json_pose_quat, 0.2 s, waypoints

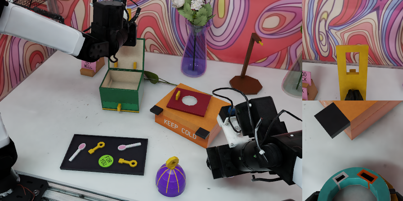R 175 -207 61, 50 28 -82, 48 -88 -1, 82. L 481 147 230, 97 13 -18, 13 -99 -1, 0. Camera -243 -130 566, 74 20 -64, 26 -97 0
{"right": {"position": [0.175, -0.207, 0.061], "rotation": [0.077, -0.924, -0.236, -0.290], "gripper": 0.082}, "left": {"position": [0.481, 0.147, 0.230], "rotation": [0.044, -0.768, -0.046, -0.637], "gripper": 0.000}}

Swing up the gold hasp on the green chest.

{"right": {"position": [0.211, -0.224, 0.078], "rotation": [0.058, -0.935, -0.174, -0.302], "gripper": 0.041}, "left": {"position": [0.442, 0.136, 0.230], "rotation": [0.041, -0.782, -0.049, -0.620], "gripper": 0.036}}
